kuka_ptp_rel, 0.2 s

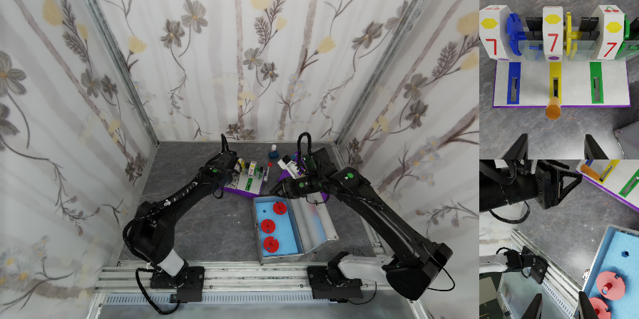R joints 32 72 79 -57 -32 27, 217 -62 296, 15 73 -67, 34 -67 -66, 31. L joints -32 92 72 -36 -6 -13, 361 105 169, 54 -19 -82, -32 -95 1, 48. Camera -127 73 901, 63 -1 -77, -1 -100 1

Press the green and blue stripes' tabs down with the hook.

R: GRIP(31.9)
L: PTP_REL {A1 -0.10, A2 0.24, A3 -0.04, A4 0.25, A5 -0.25, A6 0.25}
